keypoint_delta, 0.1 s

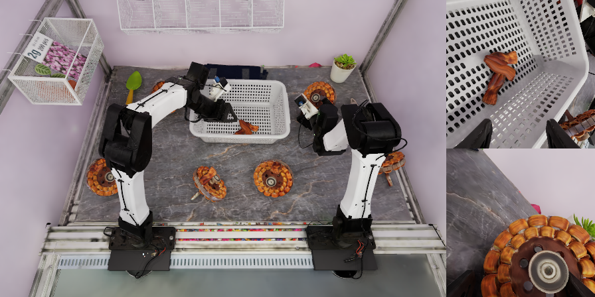R 337 820 685, 5 28 96, 69 -70 17, 80. L 5 743 562, 69 72 7, 67 -59 -46, 52. Camera 872, -1 86 51, 100 2 0

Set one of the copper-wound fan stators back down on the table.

R495506487481537467486542504 L485482470476531518468511510
